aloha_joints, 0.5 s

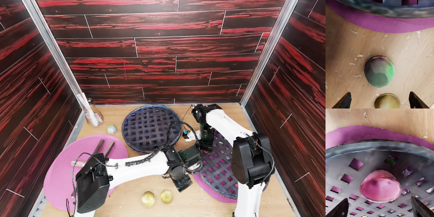R joints 16 113 94 -77 8 -56, 342 -225 99, -5 -17 -98, 95 -30 0, 82. L joints -64 115 92 -55 -1 -5, 191 -81 75, 11 -18 -98, -86 -51 0, 75. Camera -75 -27 796, 70 3 -71, 2 -100 -3
[-1.123, 2.008, 1.605, -0.955, -0.018, -0.088, 0.80, 0.280, 1.971, 1.644, -1.337, 0.145, -0.976, 0.87]

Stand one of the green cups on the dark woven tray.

[-1.119, 2.086, 1.491, -0.766, -0.023, -0.083, 0.81, 0.157, 1.771, 1.582, -1.182, 0.099, -0.700, 0.87]
